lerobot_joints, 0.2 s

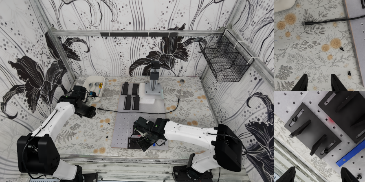R joints 57 81 54 -50 0 21, 152 -67 91, 13 20 -97, 60 -80 -8, 68. L joints -8 88 70 -54 6 14, 334 249 146, 32 -12 -94, -38 -93 -1, 38. Camera -128 -11 869, 65 -3 -76, -7 -100 -2
{"right_j1.pos": 57.1, "right_j2.pos": 81.5, "right_j3.pos": 54.3, "right_j4.pos": -49.5, "right_j5.pos": -0.4, "right_j6.pos": 21.3, "right_grip.pos": 75, "left_j1.pos": -7.5, "left_j2.pos": 87.8, "left_j3.pos": 70.5, "left_j4.pos": -53.8, "left_j5.pos": 5.6, "left_j6.pos": 14.1, "left_grip.pos": 42}

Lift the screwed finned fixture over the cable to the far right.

{"right_j1.pos": 63.2, "right_j2.pos": 78.1, "right_j3.pos": 51.5, "right_j4.pos": -42.2, "right_j5.pos": 11.3, "right_j6.pos": 38.5, "right_grip.pos": 76, "left_j1.pos": -7.5, "left_j2.pos": 87.8, "left_j3.pos": 70.5, "left_j4.pos": -53.8, "left_j5.pos": 5.6, "left_j6.pos": 14.1, "left_grip.pos": 42}
